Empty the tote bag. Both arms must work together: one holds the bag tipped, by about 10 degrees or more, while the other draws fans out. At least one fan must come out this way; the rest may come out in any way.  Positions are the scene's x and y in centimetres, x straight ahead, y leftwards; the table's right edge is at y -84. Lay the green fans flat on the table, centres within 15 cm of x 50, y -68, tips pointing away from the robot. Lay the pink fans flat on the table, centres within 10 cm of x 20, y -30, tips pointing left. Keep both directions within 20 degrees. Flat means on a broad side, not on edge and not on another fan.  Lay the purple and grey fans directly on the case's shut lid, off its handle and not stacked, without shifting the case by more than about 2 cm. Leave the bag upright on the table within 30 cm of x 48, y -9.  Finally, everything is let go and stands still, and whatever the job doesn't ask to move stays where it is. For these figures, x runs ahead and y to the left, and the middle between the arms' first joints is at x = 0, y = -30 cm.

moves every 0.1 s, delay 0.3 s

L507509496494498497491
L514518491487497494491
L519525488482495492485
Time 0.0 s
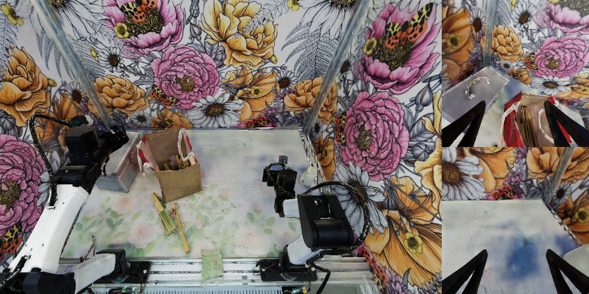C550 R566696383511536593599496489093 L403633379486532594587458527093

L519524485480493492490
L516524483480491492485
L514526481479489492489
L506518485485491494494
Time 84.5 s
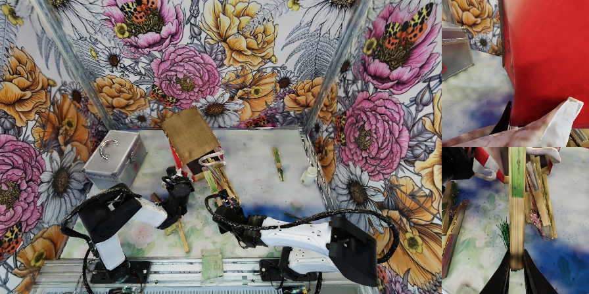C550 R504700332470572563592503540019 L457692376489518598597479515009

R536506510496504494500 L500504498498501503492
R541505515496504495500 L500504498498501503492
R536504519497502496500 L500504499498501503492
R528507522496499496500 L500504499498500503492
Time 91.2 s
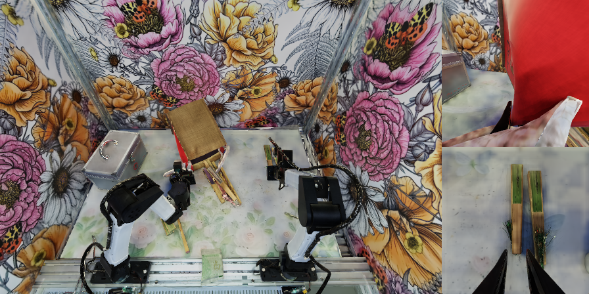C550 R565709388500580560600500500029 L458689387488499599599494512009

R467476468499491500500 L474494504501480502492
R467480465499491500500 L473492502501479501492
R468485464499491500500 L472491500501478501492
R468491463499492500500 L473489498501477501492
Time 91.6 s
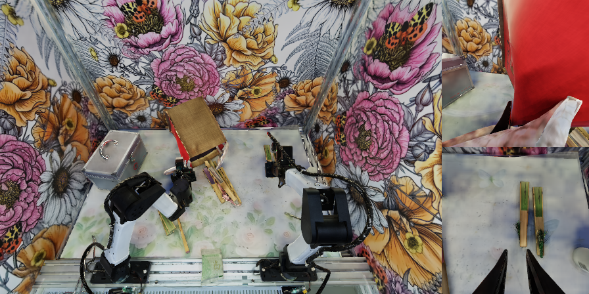C550 R559698385497578563600500506029 L457689390482497598598497518009

R468495464499492499500 L474488497502477500492
R468497465500493499500 L475487495502477500492
R481498476500496499500 L479488494503481498492
R483497477500497499500 L481490494503485497492
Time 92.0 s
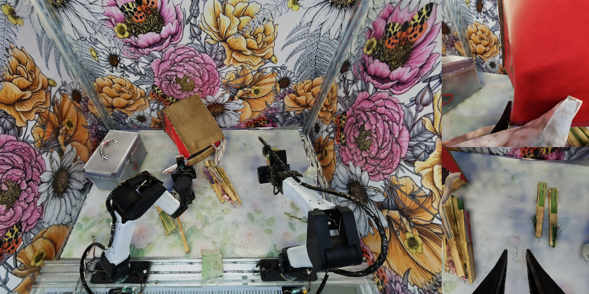C550 R547694375488577563598501517029 L455688391472497596596501528009

R481497476501497498500 L483491494504488496492
R474497469501495498500 L484491494504489496492
R482497476501497498500 L484491494504489496492
R485499478501498499500 L484491494504489495492
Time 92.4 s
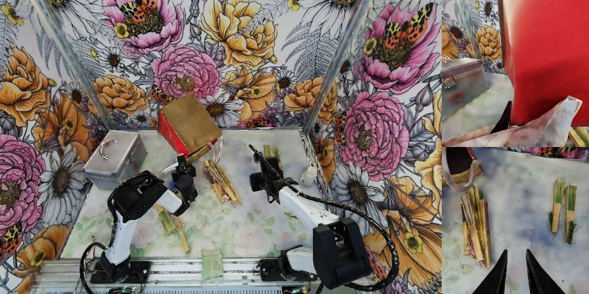C550 R537694367482577561597502526029 L453687391464497593593504536009

R483502477502498498500 L486491495504490495492
R479503473502497498500 L489492496504493495492
R483499480502498499500 L493492498504495495492
R489497487503500499500 L497492499504498495492
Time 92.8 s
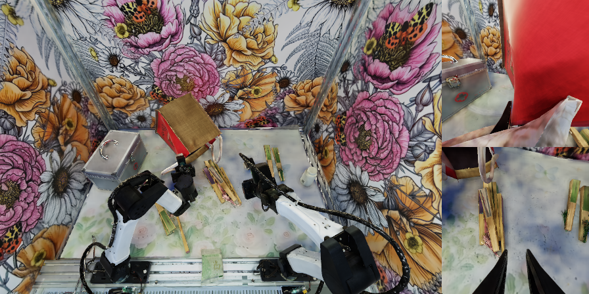C550 R528694359477576560594502533029 L451687391460496592592505540009

R492498489503501499500 L500492501504500495492
R491500488503500499500 L502492502504502496492
R492499490504500500500 L503492502504502496492
R495497494504501500500 L503493502504502496492
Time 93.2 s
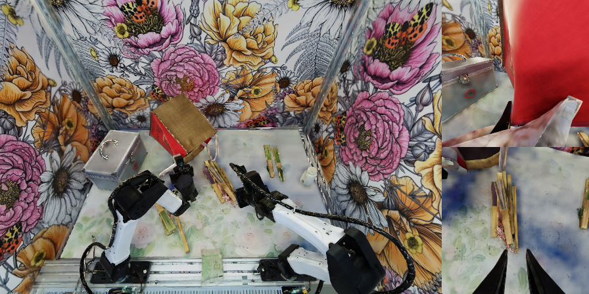C550 R521695352474577559592502539029 L448687389454497589589505546009

R496495496504501500500 L503494502503502497492
R496494498504501500500 L503495501502502497492
R496494498504501500500 L503497501502502498492
R497495497504501500500 L502497501
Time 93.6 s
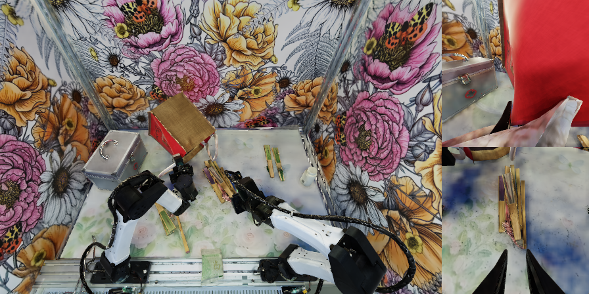C550 R517698348472577557591501542029 L448686390453496588588502547009

R497496497504500500500 L502497501
R500496499504501500500 L502498500
R501494501504502500500
R502493503504502500500
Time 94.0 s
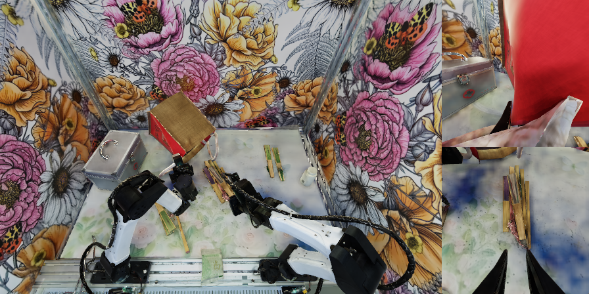C550 R515698346471577557590501544029 L448685390454495589589500546009

R502492503504502500500
R502493503504502500500
R503493502504502500500
R502494502503501500500
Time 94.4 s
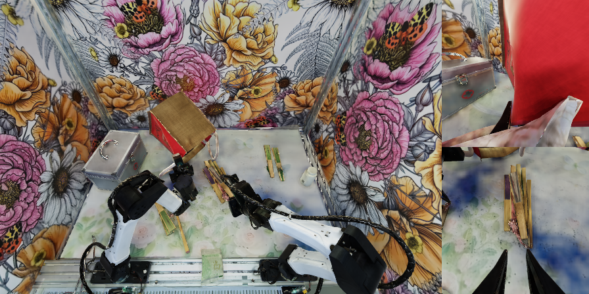C550 R514698345471576558590501544029 L448685390455495589589500545009

R502497501
hold
hold
hold
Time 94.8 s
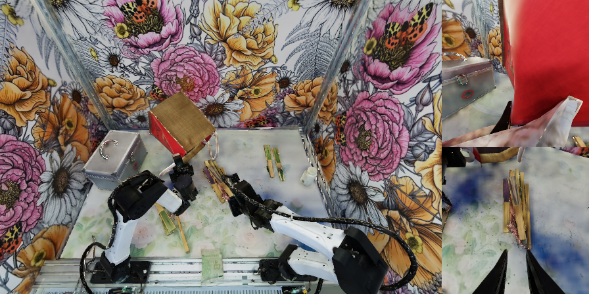C550 R515696346471575560590500543029 L448685390455495589589499545009

hold
L500488500498500499492
L501477500497499498492
L504471501493498491492
L507474502489496485492
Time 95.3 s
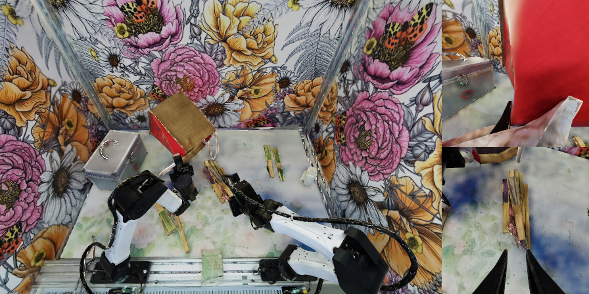C550 R515696346472574560591500543029 L448685390455495589589499545009

L509484501484495483492
L509497498479494483492
R507506500495500497500 L506508494475494484492
R513512499490500495500 L504507492473493483492
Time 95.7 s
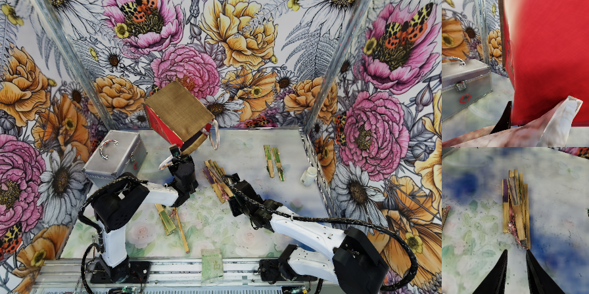C550 R515696346472574560591500543029 L451671392455501589588487545009

R518517498485500493500 L502499489474493479492
R519520496481499491500 L501491487475492477492
R517518495480498492500 L498492484475491476492
R517518494480497492500 L495499483475491477492
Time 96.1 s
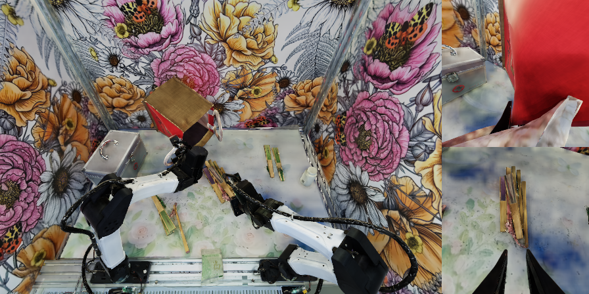C550 R518698346474577558591500541029 L456667395456520587585478548009

R511513492485497494500 L492511483474491481492
R504508491489496497500 L489523485474492485492
R497516497493496499500 L489526488475492486492
R493527506495497500500 L491519490478493485492
